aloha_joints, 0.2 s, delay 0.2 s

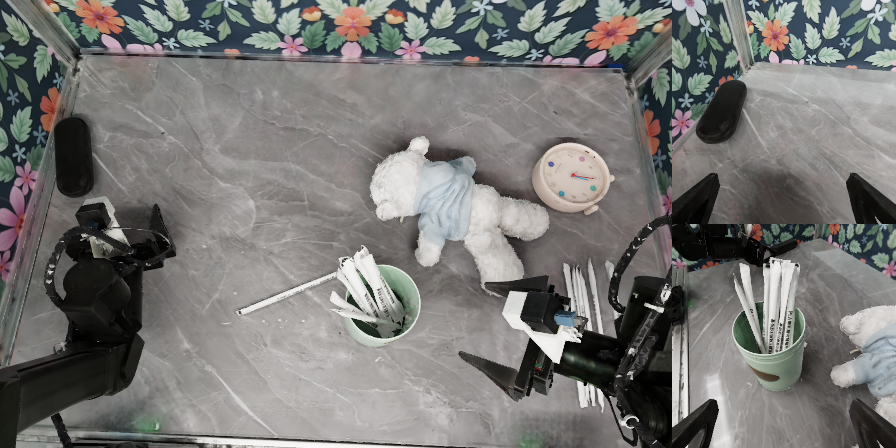R joints -4 54 41 -44 -58 -49, 216 -179 199, 33 82 -47, 91 -41 -7, 94. L joints 1 94 16 61 -15 -1, 374 354 90, 92 26 -29, 25 -97 -6, 96. Camera 156 0 762, 31 2 -95, 4 -100 -1
[0.018, 1.640, 0.274, 1.067, -0.256, -0.022, 1.00, -0.072, 0.946, 0.708, -0.763, -1.009, -0.856, 0.99]

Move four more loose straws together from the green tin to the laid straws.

[0.018, 1.640, 0.274, 1.067, -0.256, -0.022, 1.00, 0.389, 0.937, 0.582, -0.152, -0.713, -0.335, 1.00]
